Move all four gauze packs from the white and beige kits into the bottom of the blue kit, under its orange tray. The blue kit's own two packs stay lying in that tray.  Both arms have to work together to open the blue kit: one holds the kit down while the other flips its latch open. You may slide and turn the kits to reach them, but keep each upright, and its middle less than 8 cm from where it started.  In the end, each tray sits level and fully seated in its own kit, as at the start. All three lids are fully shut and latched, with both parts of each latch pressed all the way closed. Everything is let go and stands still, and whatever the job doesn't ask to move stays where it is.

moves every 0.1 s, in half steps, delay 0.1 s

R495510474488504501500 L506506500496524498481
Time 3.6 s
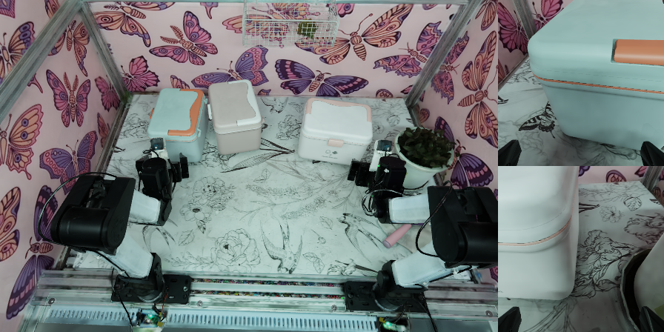C556 R597693381515545588599500483097 L434687386483533593599508515096

R489522446476506503500 L512512499492550496481
R485514433474508503500 L496512496490558494470
R480506429476508503500 L494508492492560494480
R481504437476508503500 L494500494496558494469
R481506443476508503500 L490492498498558494478
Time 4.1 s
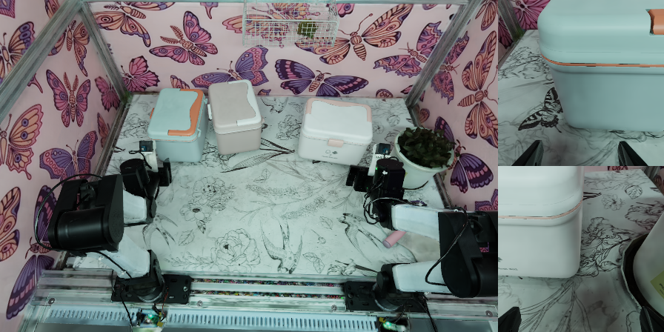C556 R593691374515552584598499483097 L427691385501539592600504497054

R482502455474508503500 L476486505500552494466
R480494469476508503500 L466490510498546494477
R481480485478508503500 L463494524498536494473
R479472489480508503500 L464492536500526494483
R479472489478508503500 L487494553500520496500
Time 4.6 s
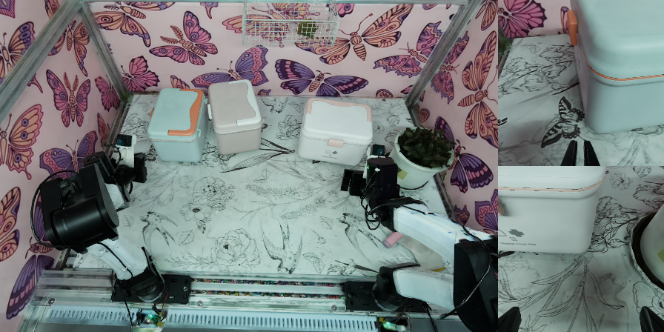C556 R587690368514562577598499482097 L416687389520539590598500478002

R479474487478510503500 L505496566500514498500
R476470495476510503500 L521498567500512498500
R470470503474508503500 L531498567502510500500
R467472516472508501490 L524496545502498500500
R465474522472508501490 L515492529502488500500
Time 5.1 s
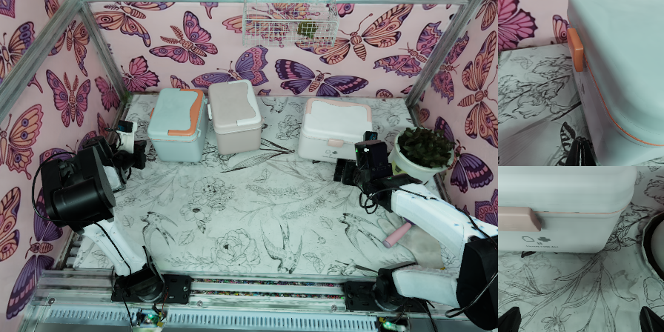C556 R580683370513571569598500481095 L417687401527538588596500471000

R464472532474508501485 L520490509504482500500
R464468542478506501490 L528494495502480498500
R468472548482506501479 L535494484502482498500
R472476547486504501484 L539482488506486500500
R480484537490504500492 L538478494508494500500
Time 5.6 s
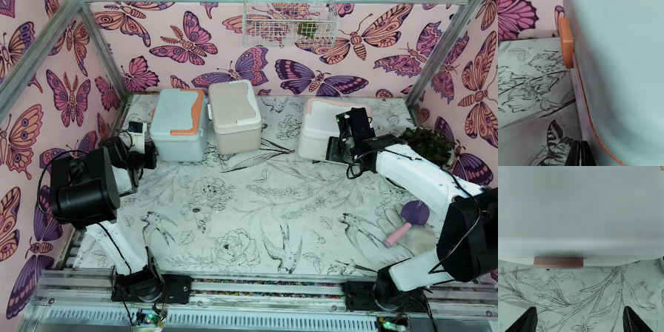C556 R571676381512579561598500480067 L422690401519541589598499480000

R483488527492502500500 L534478496508498500500
R489492513494502500500 L520478499508500500500
R492494502 L516476501508500500500
R496496496 L512476503508502500500
R496496496 L512478503508504500500
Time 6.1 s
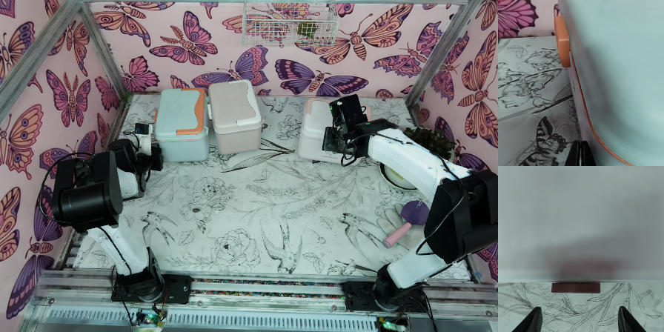C556 R569675386512580558598500479063 L426690400515541590599499484000

R496494498 L512478503508504500500
R496494500 L512476503508504500500
R498496500 L512478503508504500500
L510480504506504500500
L506488502
